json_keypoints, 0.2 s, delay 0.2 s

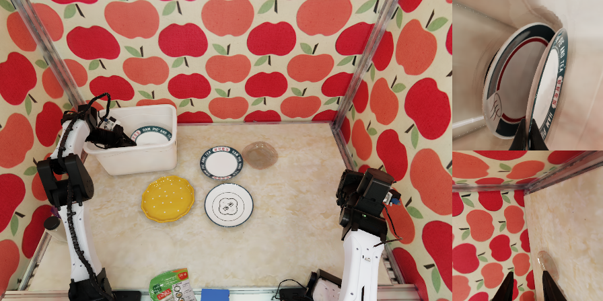R 288 -413 220, 86 -22 -46, -45 11 -89, 32. L 534 315 106, 31 -63 -71, 24 -67 70, 6. Camera -140 -54 858, 64 0 -76, -1 -100 -1
{"right": {"points": [184.6, -386.3, 275.4, 299.5, -415.5, 243.4, 276.2, -409.6, 197.0]}, "left": {"points": [496.6, 390.6, 190.7, 537.2, 305.8, 114.9, 530.9, 323.5, 96.4]}}

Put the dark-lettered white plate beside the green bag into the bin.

{"right": {"points": [184.8, -386.3, 275.7, 299.8, -415.5, 243.6, 276.1, -409.6, 196.8]}, "left": {"points": [497.3, 390.8, 186.7, 538.8, 301.7, 115.1, 529.1, 328.2, 87.4]}}
